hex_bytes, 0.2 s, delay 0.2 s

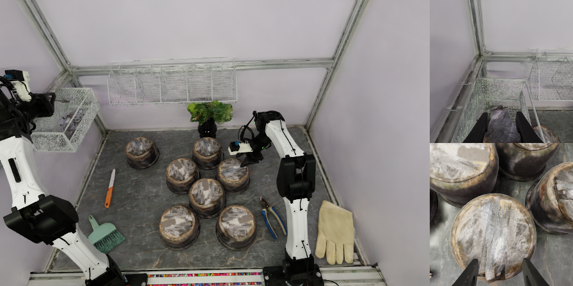R 94 762 559, -57 81 -11, -28 -7 96, 50. L -579 443 605, -3 22 98, 100 -1 3, 32. Camera 893, -2 76 65, 100 2 0

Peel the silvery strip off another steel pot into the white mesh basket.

8038008048008008007577BD7F881380F7F7813FFF
